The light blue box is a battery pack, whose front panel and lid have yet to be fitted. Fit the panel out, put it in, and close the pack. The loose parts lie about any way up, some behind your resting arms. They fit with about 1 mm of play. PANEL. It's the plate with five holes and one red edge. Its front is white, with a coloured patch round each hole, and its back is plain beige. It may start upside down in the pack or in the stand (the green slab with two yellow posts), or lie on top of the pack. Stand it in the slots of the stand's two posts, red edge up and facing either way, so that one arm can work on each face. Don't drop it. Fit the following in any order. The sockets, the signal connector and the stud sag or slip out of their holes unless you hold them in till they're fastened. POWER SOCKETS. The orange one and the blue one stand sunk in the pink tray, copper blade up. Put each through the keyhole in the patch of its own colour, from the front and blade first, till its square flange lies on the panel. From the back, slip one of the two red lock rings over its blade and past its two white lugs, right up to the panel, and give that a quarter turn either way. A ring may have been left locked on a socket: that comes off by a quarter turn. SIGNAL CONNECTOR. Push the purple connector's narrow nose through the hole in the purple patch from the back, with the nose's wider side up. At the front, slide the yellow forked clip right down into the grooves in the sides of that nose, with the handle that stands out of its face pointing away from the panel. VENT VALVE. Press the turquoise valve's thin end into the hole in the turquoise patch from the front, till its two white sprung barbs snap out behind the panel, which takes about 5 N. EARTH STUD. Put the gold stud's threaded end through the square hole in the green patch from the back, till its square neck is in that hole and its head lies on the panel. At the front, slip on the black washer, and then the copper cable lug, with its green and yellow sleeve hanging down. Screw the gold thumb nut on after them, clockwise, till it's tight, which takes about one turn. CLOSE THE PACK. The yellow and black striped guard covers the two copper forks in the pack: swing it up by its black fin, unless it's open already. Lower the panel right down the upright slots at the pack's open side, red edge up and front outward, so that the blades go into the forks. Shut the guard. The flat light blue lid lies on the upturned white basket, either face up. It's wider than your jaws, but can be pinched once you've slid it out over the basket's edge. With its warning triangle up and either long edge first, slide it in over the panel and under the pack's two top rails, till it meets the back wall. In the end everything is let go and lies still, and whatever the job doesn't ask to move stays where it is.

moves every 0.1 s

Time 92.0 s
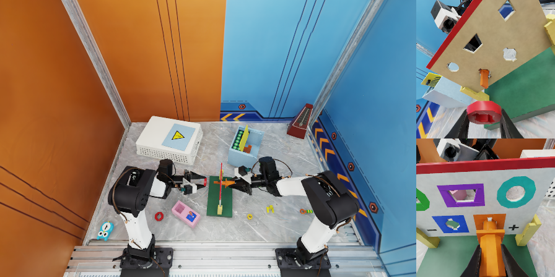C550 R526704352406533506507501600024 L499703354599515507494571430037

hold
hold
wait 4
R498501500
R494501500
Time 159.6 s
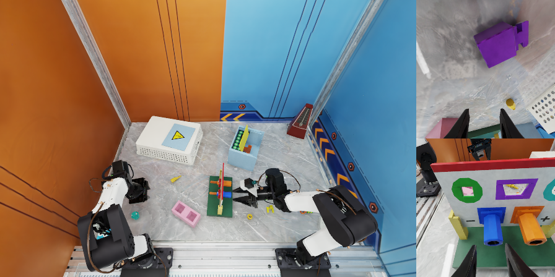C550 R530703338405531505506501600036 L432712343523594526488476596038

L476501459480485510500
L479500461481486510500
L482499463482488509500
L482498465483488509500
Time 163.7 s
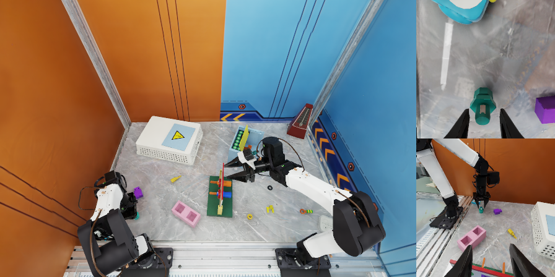C550 R519663344402514486485494599046 L419716323501600500471500596038

R486480495491487504500 L503506498
R492492494491491502500 L503506498
R496501494493494500500 L503506498
R496503496494496500500 L503504498
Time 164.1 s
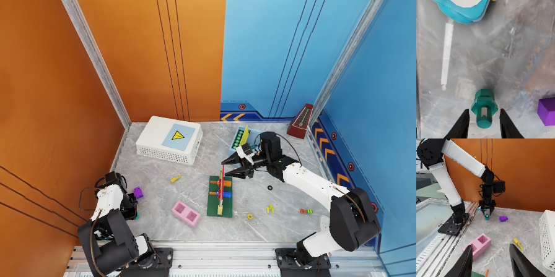C550 R517657344403509477477497597046 L419717323501600500472501596038

R496504497495496499500 L502502499500501499462
R496504497496497499500 L502501500500501499462
R497504498497497499500 L501501500500500500483
R499501499 L501501500500500500483
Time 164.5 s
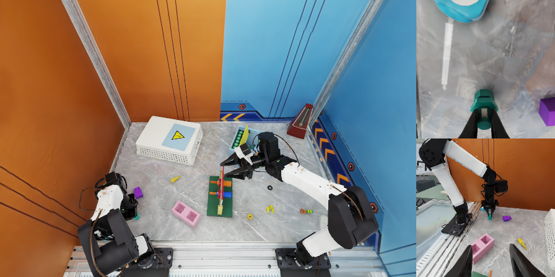C550 R516658343404509474474501597046 L419718323501600500472500596017

R499499500 L501501500500500500483
R500499500
hold
hold
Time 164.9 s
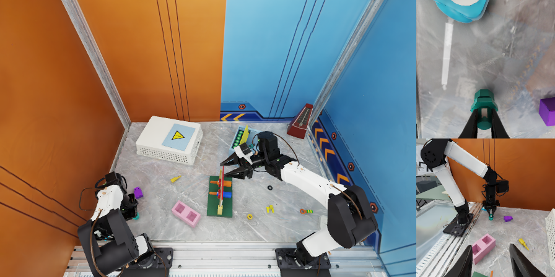C550 R516658343404509473474502596046 L419718323501600500472500596017

hold
L502488499
L501474499
L505463501503503499490
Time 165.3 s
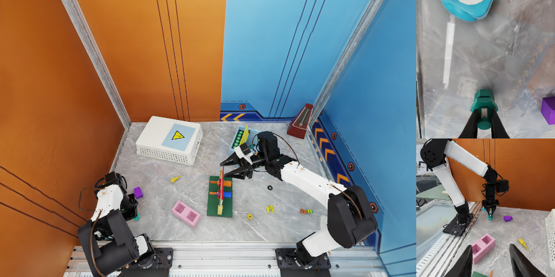C550 R516658343404509473473502596046 L420717322502600499472502596017

L508453505507506500490
L517459505512511499490
L524468503514516498490
L528474503515519497490
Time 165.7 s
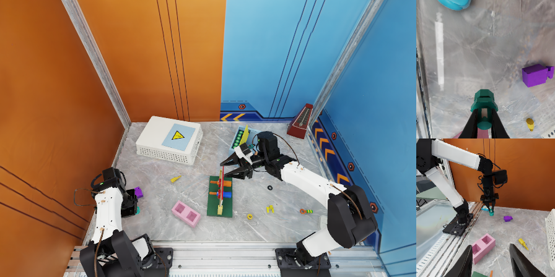C550 R516658343404509473473501596046 L424704324502599512482488598017

L529477505516520497490
L530480505516521497490
L531481505517521497490
L530480506518521497490
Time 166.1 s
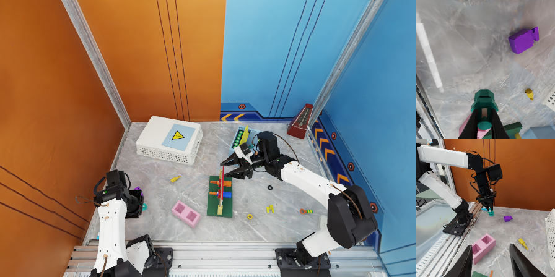C550 R516658343404509473473501596046 L433699325508596527501472596017

L530479507518521497490
L529478509519521497490
L530478509519521497490
L530477510520521498490
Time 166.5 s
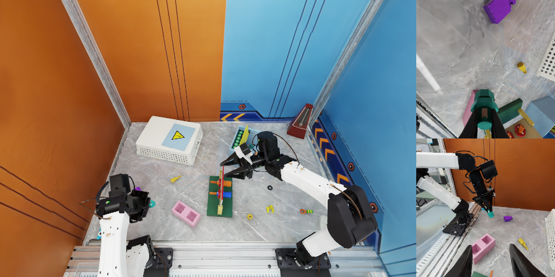C550 R516658343404509473473501596046 L442695326518590540519457588017

L530476512521521498490
L529475514522521498490
L528474514523520497490
L529472515524520497490
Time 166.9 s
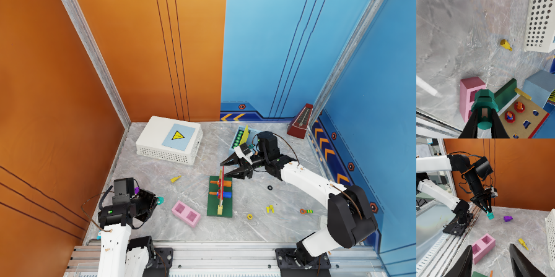C550 R516658343404509473473501596046 L451690328529581550534442574017

L529471515525521497490
L530470515525521498490
L530469515526521498490
L531467515526521497490
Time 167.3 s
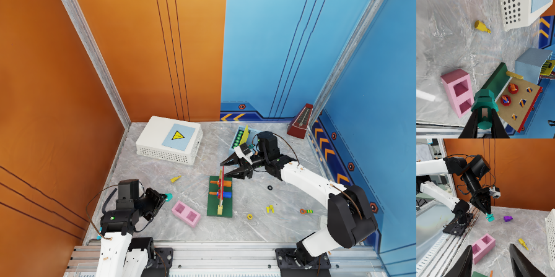C550 R516658343404509473473501596046 L459686329541572555544431557017

L530466515527521497490
L530464515528521497490
L531463515528521497490
L531462514529521496490
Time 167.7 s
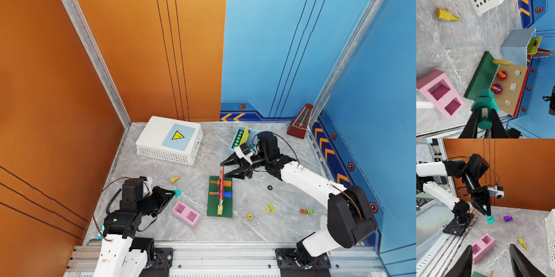C550 R516658343404509473473501596046 L468681331556560557552421532017

L532461514529521496490
L532460513530521496490
L532459513530522495490
L532459513530521495490
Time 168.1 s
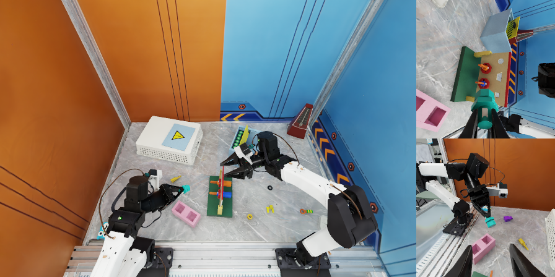C550 R516658343404509473473501596046 L477677334569547555553415507017

L532459512530522495490
L533457509531522495490
L532456509531522495490
L532455508532522494490
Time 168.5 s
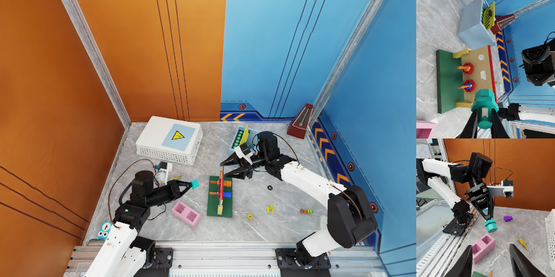C550 R516658343404509473473501596046 L486672336581536547549415482017

L531456507531522494490
L523459504527517494490
L521460503526515494490
L519459501526514494490
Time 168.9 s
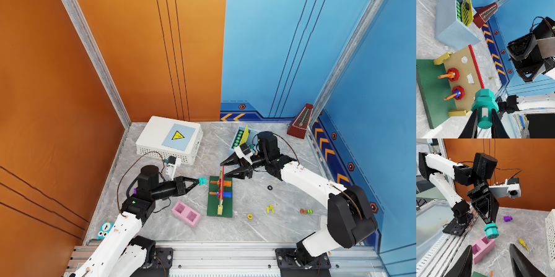C550 R516658343404509473473501596046 L493669338588528538542417464017

L519461502524513495490
L516463502522512495490
L511463501520509495490
L510461501520508495490
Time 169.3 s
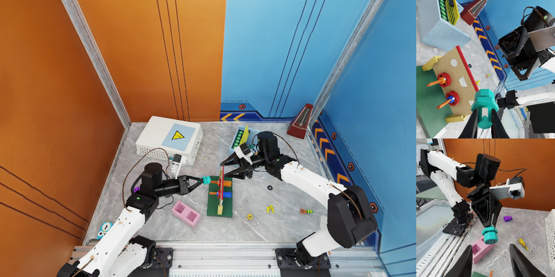C550 R516658343404509473473501596046 L496668338591525532538419454017

L511460501520508495490
L512461502519509495490
L512463502519509495490
L510464502518508495490
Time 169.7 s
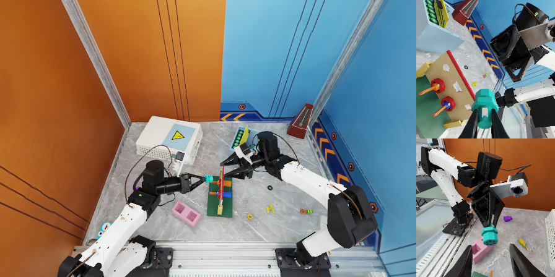C550 R516658343404509473473501596046 L499666339593522528534422448017

L508466500517506495490
L506467500516504495490
L504468500514503496490
L504470500513503496490
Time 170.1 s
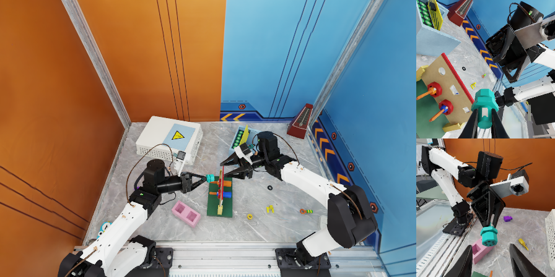C550 R516658343404509473473501596046 L500664339594520527532423444017

L503471500513503496490
L503474500511502497490
L502483500508502498490
L500491499504501499490
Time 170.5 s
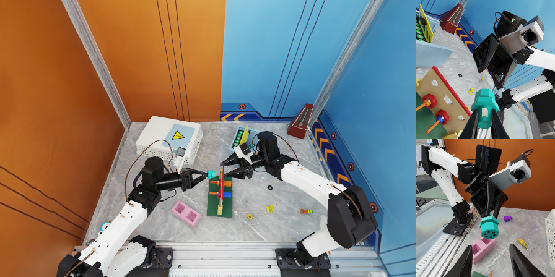C550 R516658343404509473473501596046 L501658339595515526528428436017

L500497499
hold
hold
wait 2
R492501497499500501500
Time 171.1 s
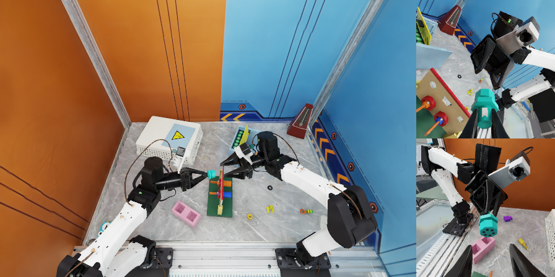C550 R516658343404509474474501596046 L501657339596514526528429435017

R485502495
R482504493498499502500
R483507493
R487507496497500500500
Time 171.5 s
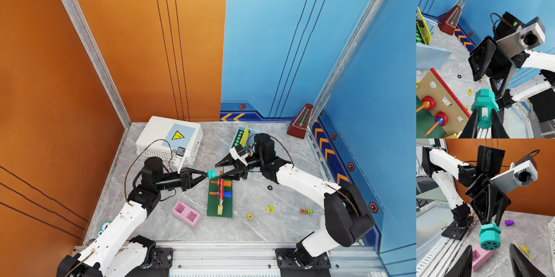C550 R510657342404507472472500596046 L501657339596514526528429435017

R489505497
R493505497
R493506497
R493506497
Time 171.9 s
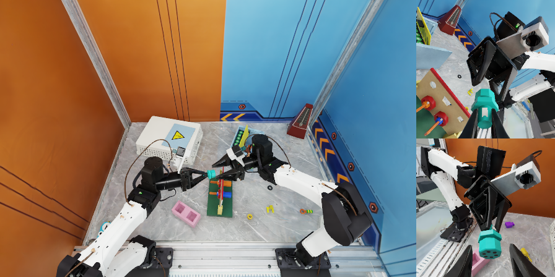C550 R508657341404506472472499596046 L501657339596514526528429435017

R493507497
R494507497
R494507498
R496506498
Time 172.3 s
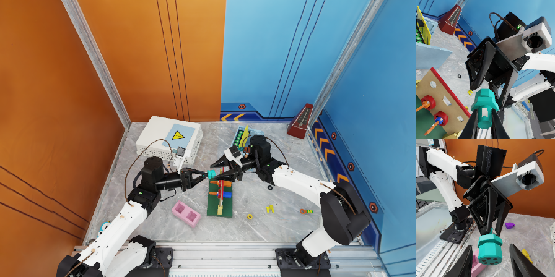C550 R506657340404506472472499596046 L501657339596514526528429435017

R497506498
R499505498
R499505498
R499506498
R499506498
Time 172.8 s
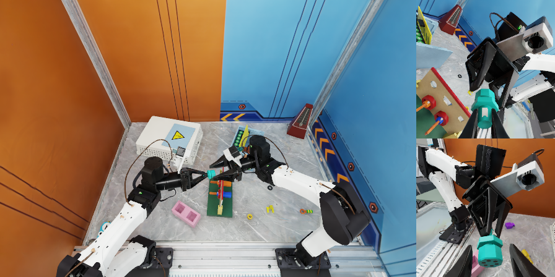C550 R506658340404506472472500596046 L501657339595514526528429436017

R500506498498500500460
R500505499498500500460
R500504499499500500474
R500503500499500499474
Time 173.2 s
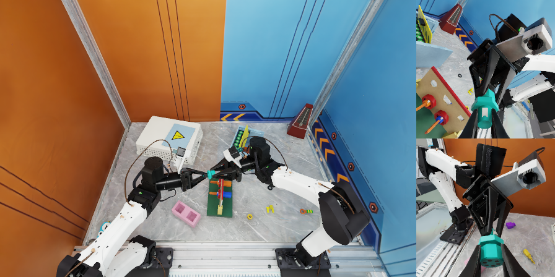C550 R506658340404506472472501596026 L501658339595515526528429436017

R500502500500500499474
R500502500
R500502500
R500502500
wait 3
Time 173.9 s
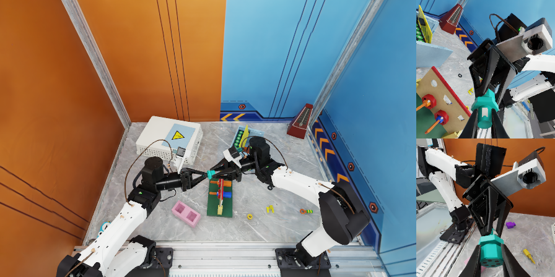C550 R506658340404506472472501596026 L501658339595515526529428436017

hold
hold
hold
hold
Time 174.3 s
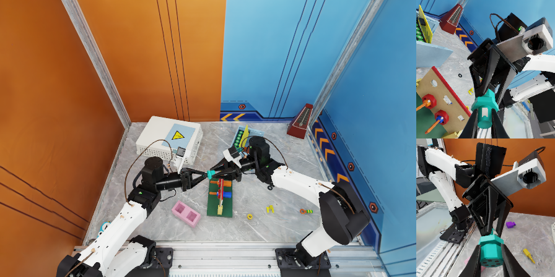C550 R506658340404507472472501596026 L501658339595515526529428436017

hold
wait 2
L500498500501500499518
L500498500501500499518
L500498500501500499515
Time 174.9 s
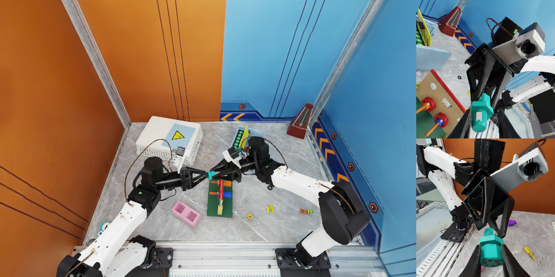C550 R506660340404508472472503596026 L501656339596513526528430435033

R500497500 L500503499
R500495500 L500504498
R500495500 L499505498
R500495500 L490504496
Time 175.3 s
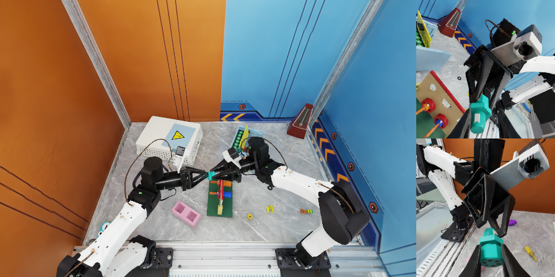C550 R506660340404508472472503596026 L501656339596513527528430434034

R500495500 L482503494
R500496501 L476503491
R500497501 L474505490497502502500
R513504503500503500490 L476516492495499505500
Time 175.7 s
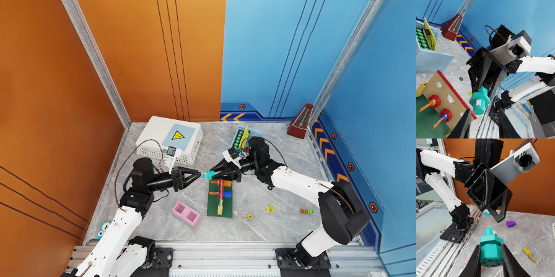C550 R506660340404507472472501596026 L493654338595512529529430434034

R526512505500505499490 L478523495494495508500
R536519507500507498490 L479526496494492510500
R540515509503507499490 L478529498494490511500
R539513506504506499490 L476531501494488512500
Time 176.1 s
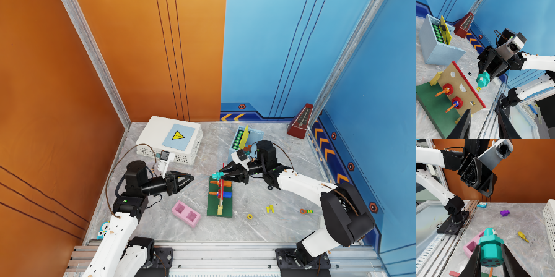C550 R514667343402510480481506598026 L487658337592518535537431438034

R526507499504502500490 L482526502494490509500
R524512501503502499490 L482527502494490510520
R525516504503503498490 L480529503494489510520
R529523508503505497490 L475532504494486512510
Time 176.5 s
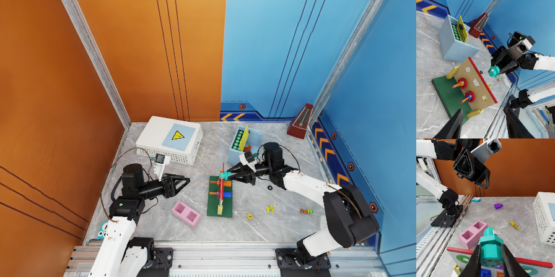C550 R524673347402513488489504599026 L481663337586526545549433444053

R523517505502504498490 L481527502494489509500
R515521508502504498490 L481530501493489510500
R511527513501506497490 L478532501493488510500
R511535520501509496490 L474535502492486512500
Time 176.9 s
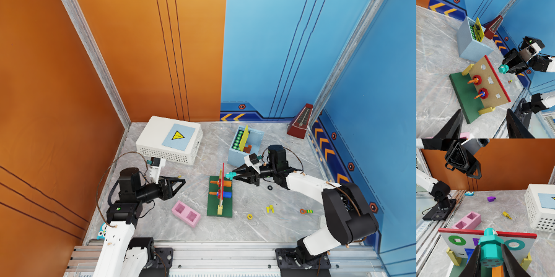C550 R529680350401516495495504600026 L476668338578533553560437452053

R506537526501511496490 L469539502492483514500
R500534530503511496490 L465542502491481516500
R497520523504508497490 L461546502491479517500
R499507515504505499490 L459547501490479517500
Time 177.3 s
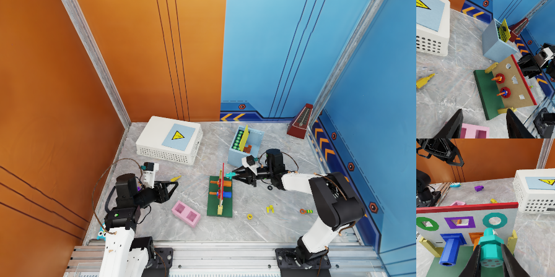C550 R530692358402521505506504600026 L466676339562544565576444466053

R500497508504503500490 L459547501490479517500
R500496503 L458546501490478518500
R500498501 L458545500490478518500
L457544500491477518500
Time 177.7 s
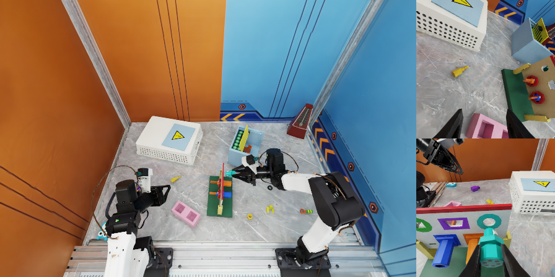C550 R530691359402521508508501600026 L456687340540555573588455486053

L455543500491477518500
L454542500492477518500
L453538502493476518500
L453535502494476519500
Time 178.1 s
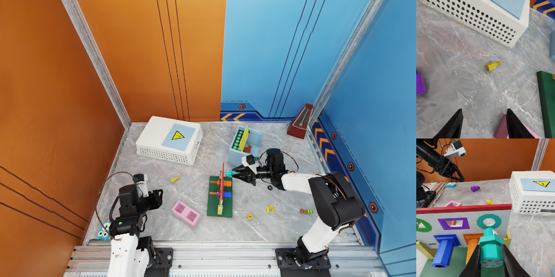C550 R530691359402521508508502600026 L445699340515565575595469507053

L453533503495476519500
L454532502495476518500
L465524501496482513500
L468519501497483512500
